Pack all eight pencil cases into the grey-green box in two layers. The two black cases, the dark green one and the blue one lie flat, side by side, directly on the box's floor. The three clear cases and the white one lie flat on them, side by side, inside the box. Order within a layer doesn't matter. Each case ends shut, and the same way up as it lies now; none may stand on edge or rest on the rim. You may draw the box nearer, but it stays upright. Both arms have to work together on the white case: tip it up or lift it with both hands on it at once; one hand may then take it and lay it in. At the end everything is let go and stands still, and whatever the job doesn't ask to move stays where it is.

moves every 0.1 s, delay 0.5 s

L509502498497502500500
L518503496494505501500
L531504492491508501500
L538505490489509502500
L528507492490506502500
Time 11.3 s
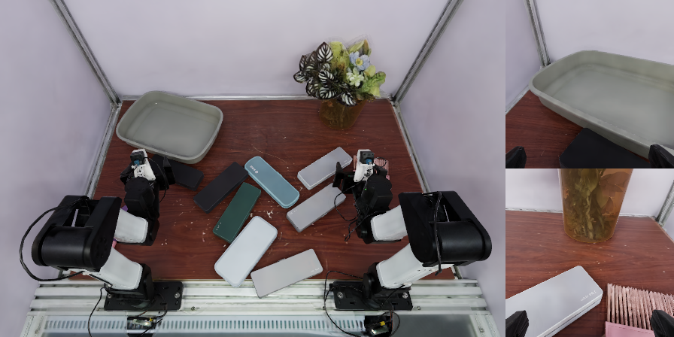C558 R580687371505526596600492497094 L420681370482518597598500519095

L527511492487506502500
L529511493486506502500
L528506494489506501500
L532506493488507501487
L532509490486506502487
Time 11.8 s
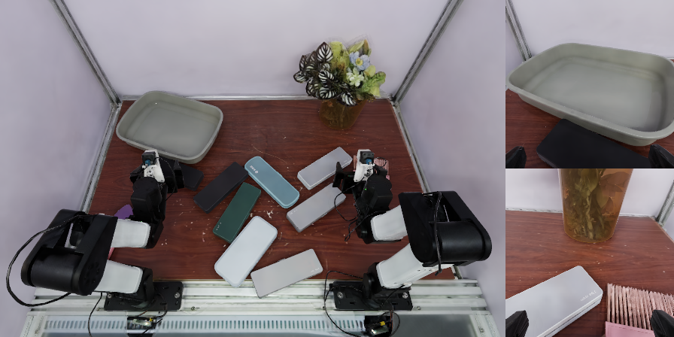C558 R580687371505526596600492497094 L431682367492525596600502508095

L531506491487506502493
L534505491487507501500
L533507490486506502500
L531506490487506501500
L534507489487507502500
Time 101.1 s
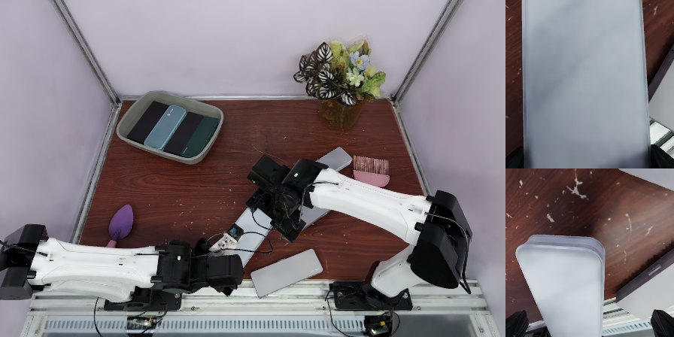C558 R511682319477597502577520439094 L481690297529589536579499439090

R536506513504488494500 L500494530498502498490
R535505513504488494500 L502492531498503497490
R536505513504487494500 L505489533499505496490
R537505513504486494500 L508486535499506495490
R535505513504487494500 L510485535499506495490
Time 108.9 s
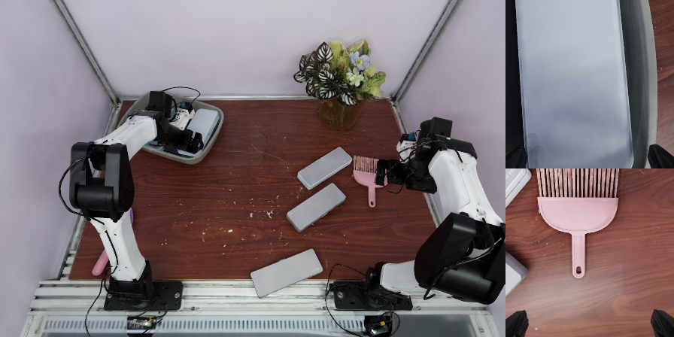C558 R601679348505597525598500482094 L447690395530588537591486461093

L527491477501502504500
L528489478502501504500
L526488481503501503500
L528488482504502503500
L528488482504502503500
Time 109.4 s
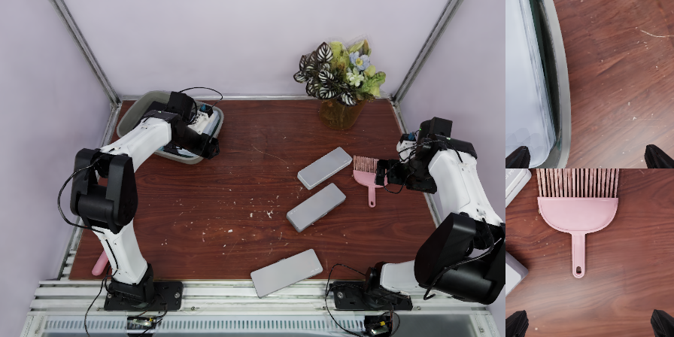C558 R601679348505597525598500482094 L463687386533589531586486451089

L526488484504502503500
L528488483504502503500
L528489483504501503500
L526490483504501503500
L528491482504501503500
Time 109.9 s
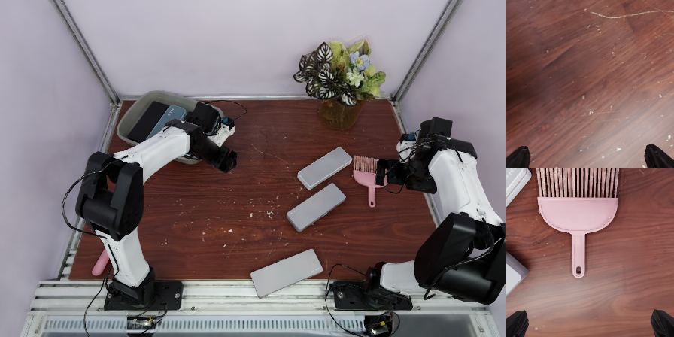C558 R601679348505597525598500482094 L477689376532591526582487444089

L528493482503501503500
L526494484503501503500
L528495485503501503500
L530497486503501503500
L530497488503501503500
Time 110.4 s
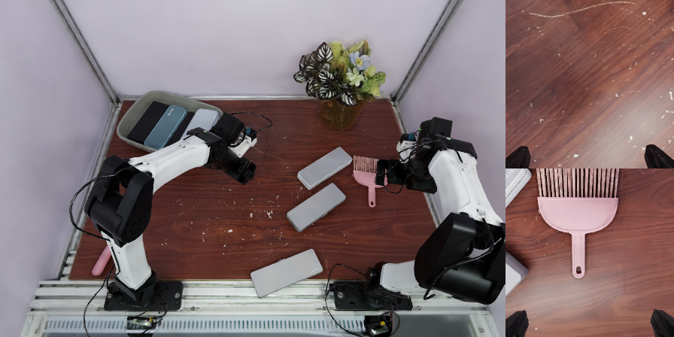C558 R601679348505597525598500482094 L491690367532592524576490436089

L532496488503502503500
L533495487503502503500
L530495488502501503500
L529497485502501504500
L529498484501501504500
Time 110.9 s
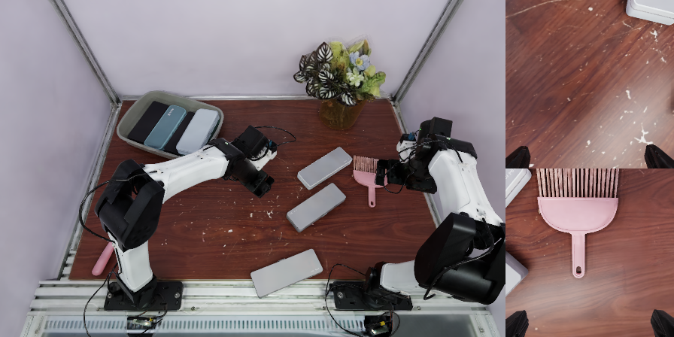C558 R601679348505597525598500482094 L504691357532592521571492430089

L527498485502501504500
L528498484502501504500
L525498486502501505500
L523498488502501505500
L517497492501500504500
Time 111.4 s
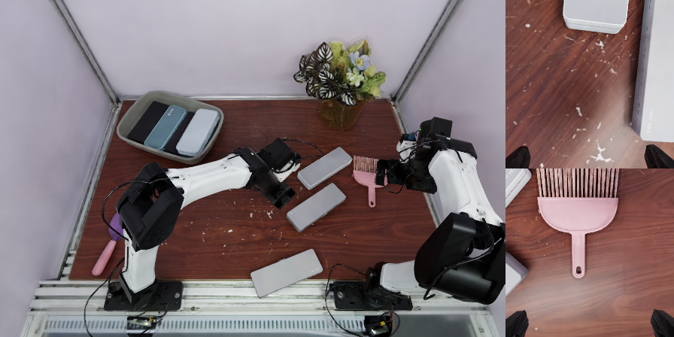C558 R601679348505597525598500482094 L518692350533592519565493424089

L511497494501499504500
L508496496502498504500
L507496496502498504500
L506496496502498503500
L505496498502498503500
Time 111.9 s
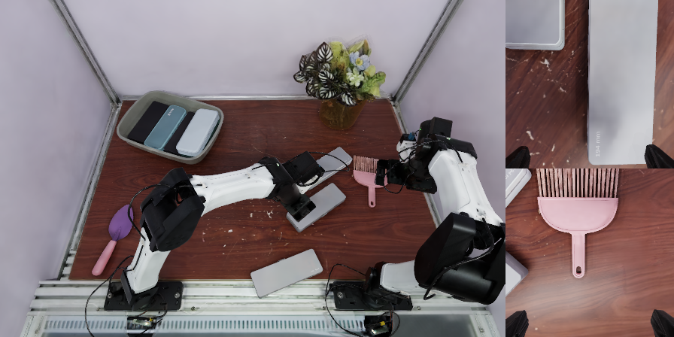C558 R601679348505597525598500482094 L532694341532593516558494419089

L504495499502498503500
L505495500502498503500
L505495499502498503500
L503495499502498503500
L500495501502498503500
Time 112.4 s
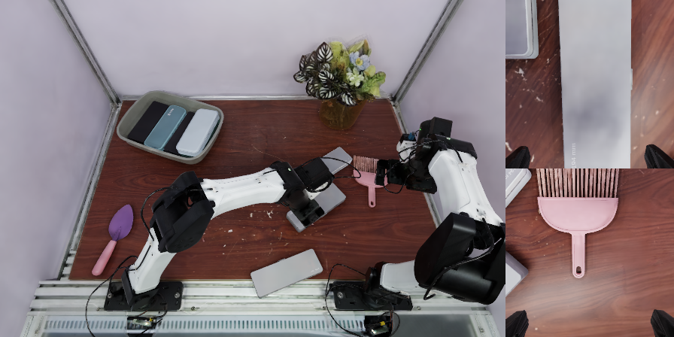C558 R601679348505597525598500482094 L537695337531594515556494417089

L497495503503497503500
L497494504503497503500
L497494504503497502500
L497494504502497502500
L498495503502498502500
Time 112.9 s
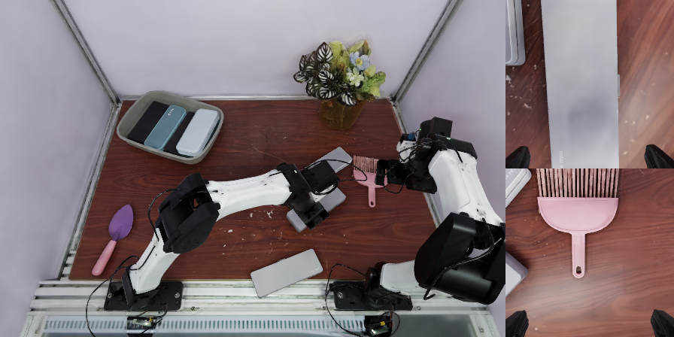C558 R601679348505597525598500482094 L540695336531594514554494416089

L499496502
L499499501
L498502500
L499502499
hold
